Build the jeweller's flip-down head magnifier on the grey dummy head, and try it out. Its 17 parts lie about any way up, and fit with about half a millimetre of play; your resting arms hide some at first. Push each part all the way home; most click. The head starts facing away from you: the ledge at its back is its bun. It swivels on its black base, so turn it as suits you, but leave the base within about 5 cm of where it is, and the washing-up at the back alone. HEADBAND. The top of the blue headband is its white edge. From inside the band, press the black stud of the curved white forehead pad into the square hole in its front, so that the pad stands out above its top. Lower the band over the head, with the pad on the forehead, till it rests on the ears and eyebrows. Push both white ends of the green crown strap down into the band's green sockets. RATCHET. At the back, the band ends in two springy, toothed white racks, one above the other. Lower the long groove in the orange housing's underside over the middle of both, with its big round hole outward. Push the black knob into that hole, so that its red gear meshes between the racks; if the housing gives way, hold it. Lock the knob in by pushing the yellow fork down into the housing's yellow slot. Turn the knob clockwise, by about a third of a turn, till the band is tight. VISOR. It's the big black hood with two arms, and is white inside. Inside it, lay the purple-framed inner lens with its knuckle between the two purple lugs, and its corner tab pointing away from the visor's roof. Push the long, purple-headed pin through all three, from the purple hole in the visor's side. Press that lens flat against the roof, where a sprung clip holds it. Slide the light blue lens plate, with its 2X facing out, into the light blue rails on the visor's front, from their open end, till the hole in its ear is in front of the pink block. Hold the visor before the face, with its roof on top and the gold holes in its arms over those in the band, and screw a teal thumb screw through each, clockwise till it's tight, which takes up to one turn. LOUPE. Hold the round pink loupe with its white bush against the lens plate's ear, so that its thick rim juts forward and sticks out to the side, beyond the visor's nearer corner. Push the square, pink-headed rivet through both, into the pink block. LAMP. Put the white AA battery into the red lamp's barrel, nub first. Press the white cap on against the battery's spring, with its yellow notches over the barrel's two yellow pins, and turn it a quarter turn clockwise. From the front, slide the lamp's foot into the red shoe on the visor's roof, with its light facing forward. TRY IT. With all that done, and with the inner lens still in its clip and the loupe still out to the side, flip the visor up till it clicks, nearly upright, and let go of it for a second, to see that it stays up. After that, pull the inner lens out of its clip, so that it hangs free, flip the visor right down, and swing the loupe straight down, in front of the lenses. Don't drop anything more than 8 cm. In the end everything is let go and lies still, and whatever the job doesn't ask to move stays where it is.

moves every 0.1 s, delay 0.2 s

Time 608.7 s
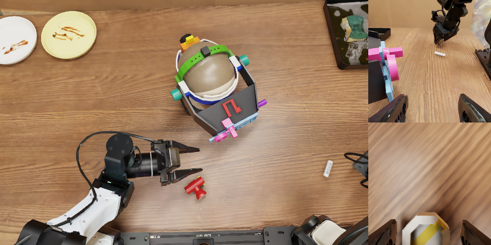C571 R627720292536587534568500427055 L504685289599512512512500401045

R500500501500499500460
R500500501500499500467
R500499501500499500467
R500499501500499500467
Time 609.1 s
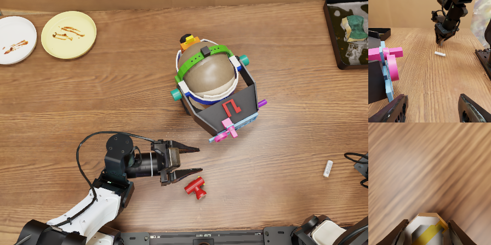C571 R627720292536587534568500427034 L504685289599512512512500401045

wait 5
R498481509504500500490 L497484518498498500500
R495463517507500501490 L494469536496497500500
R494459529513500501490 L492456541499497499500
R498459542519501500490 L492453533502499498500
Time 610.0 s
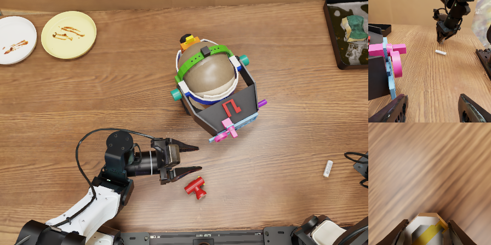C571 R625719292534588533569500428034 L503685293598514513514495401045

R492469543520501503490 L492458523501500498500
R493477532516501503490 L494467513502502498500
R491476532516501504490 L493464511502501498494
R489473535518501505490 L491461510501501498494
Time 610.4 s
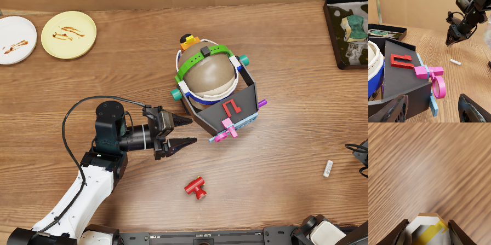C571 R622712301532585543571509430034 L500674304597515517519491402045

R485470540520500506490 L488453513502500497500
R489473531516501506490 L492460508504501497500
R487473530515500507490 L491461504502502498500
R484470532517500508490 L489460501499501498500
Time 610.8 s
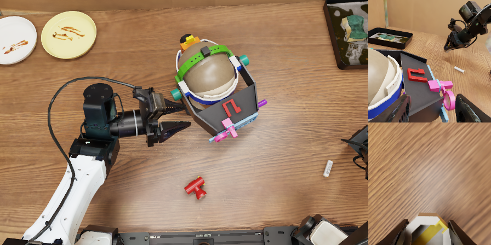C571 R617708311526579555571523434034 L496663311597515520522488403040

R480467537518499509490 L486450504502500497500
R485472528515499507490 L491458501505501497500
R482470528515499508490 L503465499503502497500
R478469529515498510490 L512471498500502498500
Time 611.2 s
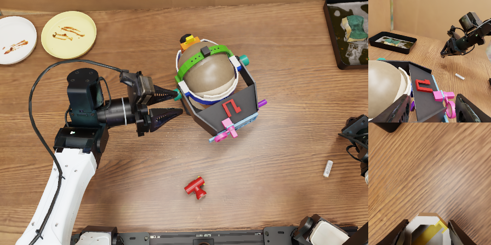C571 R611704319519574565570536439034 L492652314596514522524485404040

R473466532517497512490 L516470500498501498500
R471463532517496513490 L514477500
R468463529516496514490 L509487500
R467463528515495514490 L505494499
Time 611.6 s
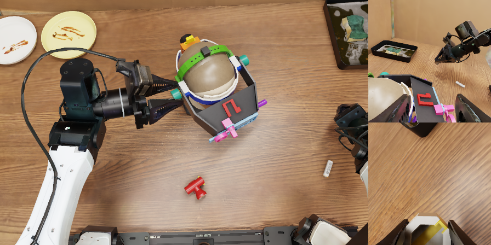C571 R603699327510567573569549446034 L494644315597512522524486404040

R466462526515495515490 L505494498
R465461524514494516490 L505494498
R465462522513494516490 L504494498
R463462519512493516490 L502496499
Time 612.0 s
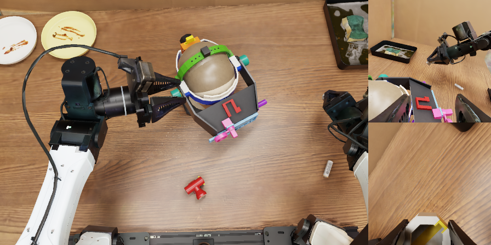C571 R592693335496559581564563457034 L495643315597512522524484404040

R462462517511492517490 L501497499
R462462515510492516490 L500498499
R462461513510492517490 L500498499
R460461511509491517490
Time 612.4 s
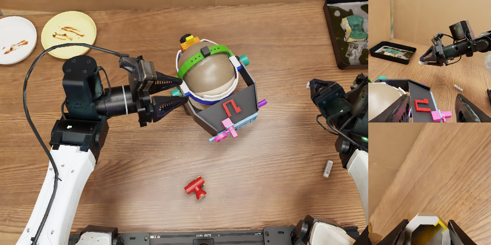C571 R580687340481550584557575468034 L495642315597512522524484404040

R461463508508491517490
R460462506507490517490
R460462504506490517490
R461462502506490516490
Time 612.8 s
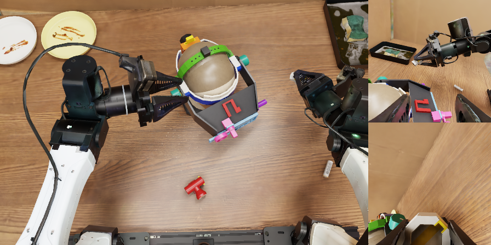C571 R567680343466541584547585477034 L495642315597512522524484404040

R461462500505489516490
R460462497504488516490
R462462496504488516490
R461462493504488516490
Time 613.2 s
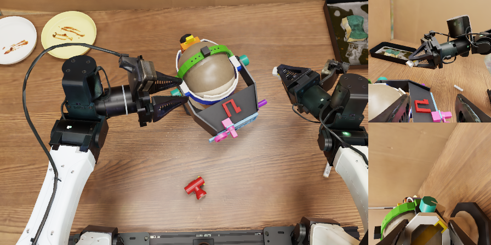C571 R554674343451533581536592484034 L495642315597512522524485404040

R461463491503487516490
R463465490502487515490
R464464488501487515490
R463464485500486514490
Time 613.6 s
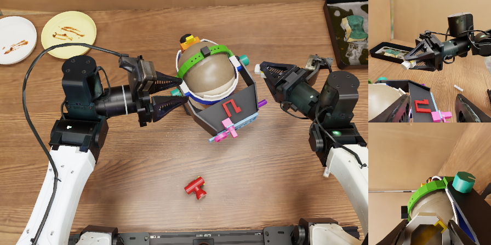C571 R541667341437524574524596490034 L495642315597512522524485404040

R465466485500486513490
R466465483499486513490
R465465480499485513490
R468467480499486513490
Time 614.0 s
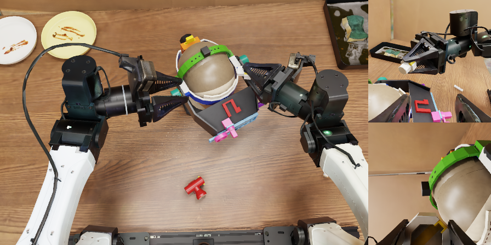C571 R529661337425517564514599490034 L495642315597512522524485404040

R469467478498485512490
R471468477497485511490
R472469477497485511490
R481473483499489508490
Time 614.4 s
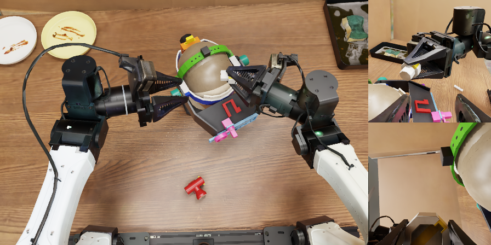C571 R518655331415510552504599488034 L495642315597512522524485404040

R486477485498491507490
R488478486499492506490
R487478486500492506490
R489478487500493505490
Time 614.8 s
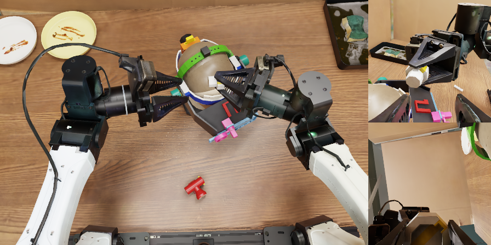C571 R512652326410506542499599484034 L495642315597512522524485404040

R491480490501494504490
R493480491501495504490
R494480491502495504490
R494480491502495504490
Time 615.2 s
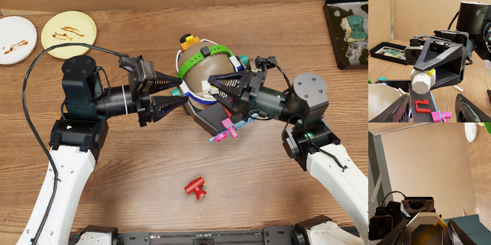C571 R508650322406503535496598481034 L495642315597512522524485404040

R493481492502495504490
R495482493502496503490
R497484496502498502490
R499485498502499502490
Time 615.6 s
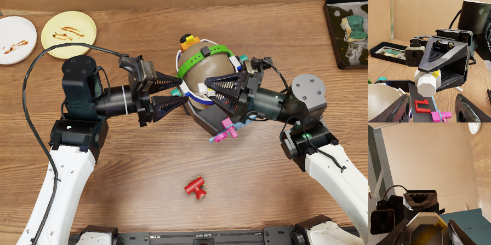C571 R506648320405501531495598480034 L495642315597512522524485404040

R499486498
R500486498
R500486498502499502490
R500488498
R500491498
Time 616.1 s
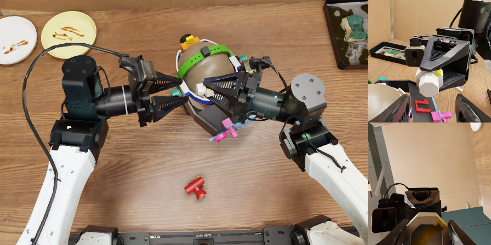C571 R506647320405501530494598480034 L495642315597512522524485404040

R500494498
R501495498
R501496498
R500497499
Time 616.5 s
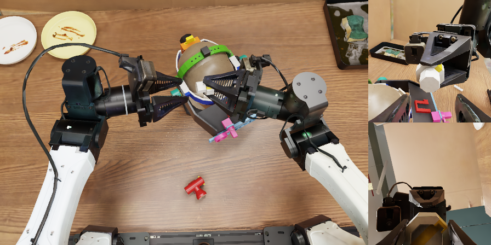C571 R506645320405500530494598480034 L495642315597512522524485404040

hold
hold
hold
hold
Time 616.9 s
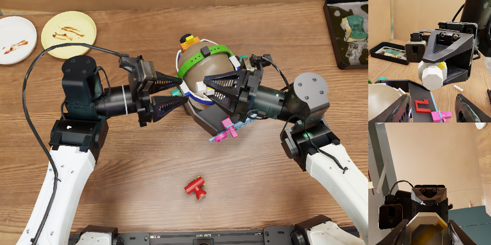C571 R506644319404499530493598481034 L495642315597512522524485404040

L507500501
L512501502
L514501504499500499500
L511504508497498499500
L509507510495498500500
L508511511494497500500
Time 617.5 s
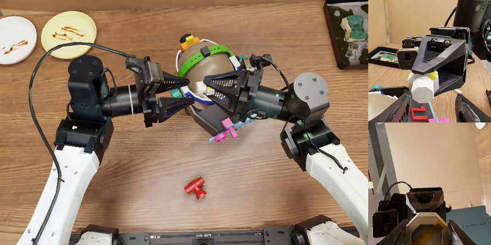C571 R506644319404499530493598481034 L499640314598510519520489403040

L508511512495497501500
L508509511495497501500
L508510510495497501500
L507510509495498500500
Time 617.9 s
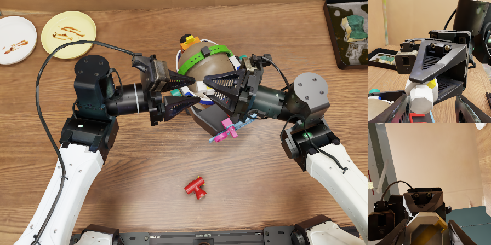C571 R506644319405499530493598481034 L502640314598510519520488403040

R499501498 L506510508495499500500
R498501497 L505510506495499500500
R498501496 L505511506495499501500
R498501496 L505511506496499501500
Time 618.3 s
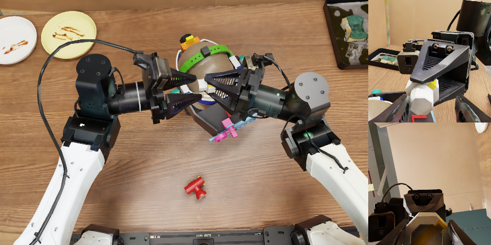C571 R506644320405499532493598482034 L502639315598510520521487403040

R498501497 L505511506496499501500
R498501496 L504510505496499501500
R498501496 L504510505496499501500
R498501496 L504511505496499501500
R498501496 L504510505496499501500
R498501496 L504510505496499501500
R498501496 L504510505496499501500
R498501496 L504511505496499501500
R498501496 L497510504496499501500
R498501496 L491509502496499501500
R501501502 L484505501
R503501505500503500490 L483501499
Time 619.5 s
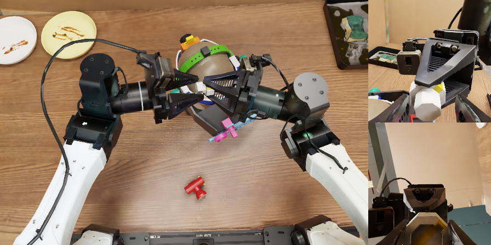C571 R505644318404499528493598481034 L503641316598511519521485403040

R503501506500503500490 L482499499
R503501505500503500490 L483497497
R502501505 L483496496
R502501504 L484494496503500499500
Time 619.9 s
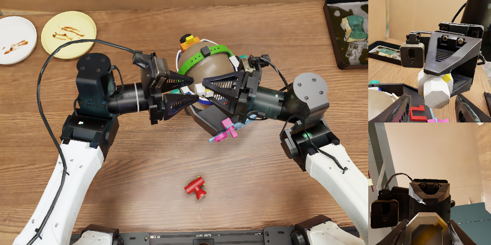C571 R505644318404499527494598481034 L501643316597512519521481404040

R502501504 L484494496504500499500
R501501503 L487494496503500499500
R500501502 L490494496503500499500
L492494496503500500500
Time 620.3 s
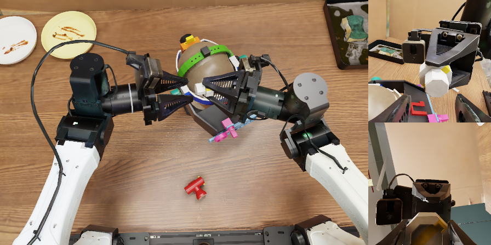C571 R505644318404499528493598482034 L498643316597512519521480404040

L492494497503499500500
L492493498505499499500
L492492499505499499500
L494495498503500499500
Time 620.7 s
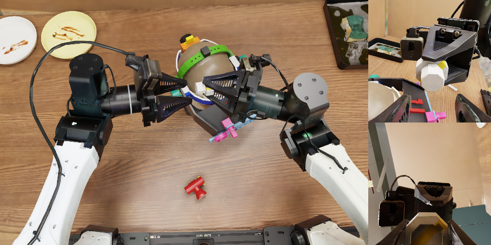C571 R505644319404499529493598482034 L498643315597513518521479404040

L496499499
L498501500
hold
hold
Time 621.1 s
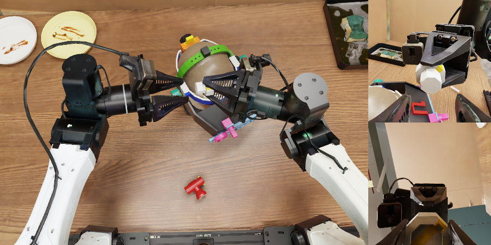C571 R505644319404499529493598482034 L496641315598511519521483404040

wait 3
L506502502
L511502503499499501500
L514504504
L515505505497498501500
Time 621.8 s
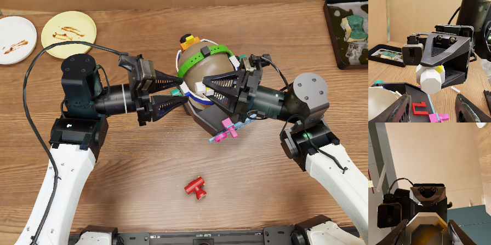C571 R505644319404499529493598482034 L496641315598510519521485403040

L514505506497497500500
L513507507496497500500
L512511507494497501500
L512514507493497501500
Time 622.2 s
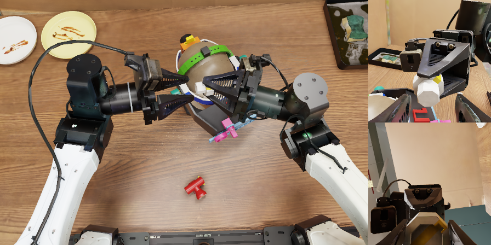C571 R505644319404499529493598482034 L499639315598510520521488403040

L511513507494498501500
L508513506494498501500
L506512506494498501500
L506511505495498501500
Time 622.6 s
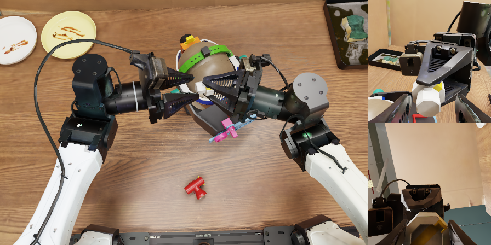C571 R505644319404499529493598482034 L501639316597510520522488403040

L506511504495498501500
L506511504495499501500
L503510504496499501500
L502507503497499501500
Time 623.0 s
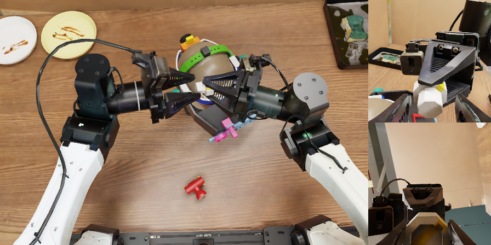C571 R505644319404499529493598482034 L502640316597510521522486404040

L501504500
L501502499
hold
hold
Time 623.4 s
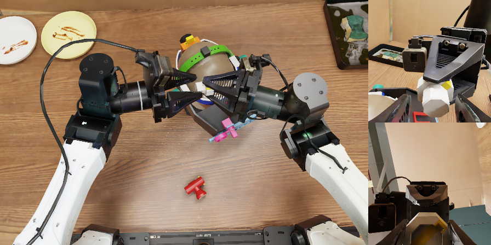C571 R505644319404499529493598482034 L503642317597511522524484404040

hold
hold
hold
L500499499501500500460
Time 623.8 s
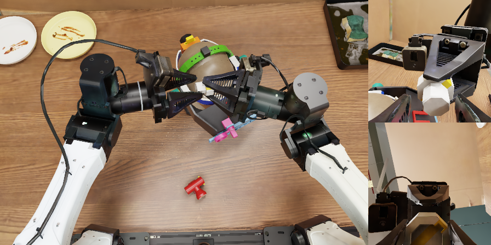C571 R505644319404499529493598482034 L503642317597512522524483404040

L500499499501500500460
L499499500501500500480
L499499501500500500480
L499499501500499500480
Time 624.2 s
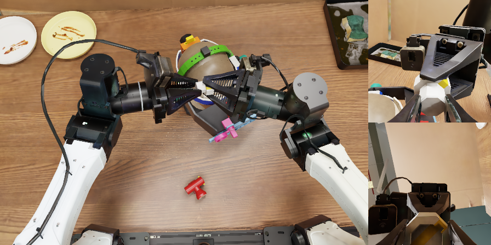C571 R505644319404499529493598482034 L503642317597512521523483404021

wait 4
R500500500500500500515
R500500500500500500515
R500500500500500500513
hold
hold
hold
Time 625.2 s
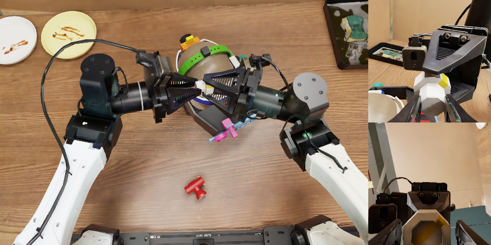C571 R505644319404499529493598482047 L503642317597512522524483404021

R506500498
R512501496
R516501494
R517501491
R514502489
R512503490
R511505491
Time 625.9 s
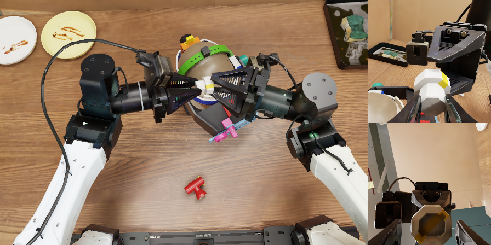C571 R510643319405498530493598483047 L503642317597512522524483404021

R511505492
R510505491
R509504491
R507504492
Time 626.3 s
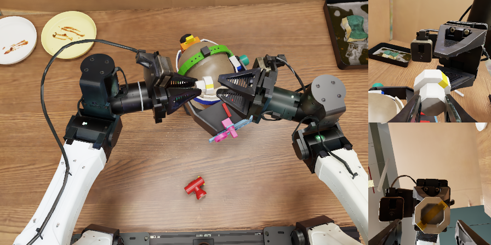C571 R513643318405498530493598483047 L503642317597512522524483404021

R504504494
R503505495
R503505495
R503506496
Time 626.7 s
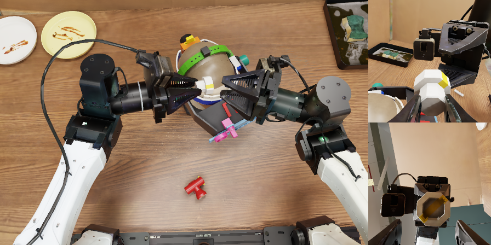C571 R514643317404498529493598484047 L503642317597512522524483404021

R502506496
R502504497
R501501498
hold
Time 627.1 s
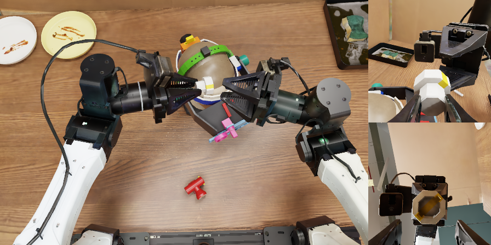C571 R515644317404498529493598483047 L503642317597512522524483404021

hold
hold
hold
R512502507504505497500
